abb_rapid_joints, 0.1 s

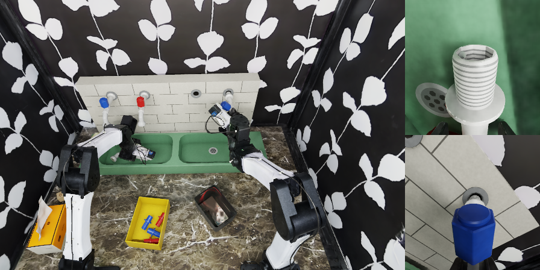R joints 19 96 63 28 18 -47, 511 -197 293, 100 -1 -9, 6 -67 74, 21. L joints -9 132 104 -47 -5 97, 499 244 34, 27 4 -96, -94 25 -25, 44. Camera -143 -71 889, 67 -1 -74, -1 -100 0
T_ROB_R: MoveAbsJ [18.9,96.0,63.3,27.7,17.7,-46.9], vmax, fine, tool0;
T_ROB_R: g_MoveTo 21.0;
T_ROB_L: MoveAbsJ [-8.9,131.6,103.6,-46.8,-4.9,96.6], vmax, fine, tool0;
T_ROB_L: g_MoveTo 43.7;

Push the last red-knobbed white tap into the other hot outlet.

T_ROB_R: MoveAbsJ [18.7,96.4,63.6,27.6,17.6,-47.0], vmax, fine, tool0;
T_ROB_R: g_MoveTo 0.0;
T_ROB_L: MoveAbsJ [-8.9,131.6,103.6,-46.8,-4.8,96.6], vmax, fine, tool0;
T_ROB_L: g_MoveTo 44.4;
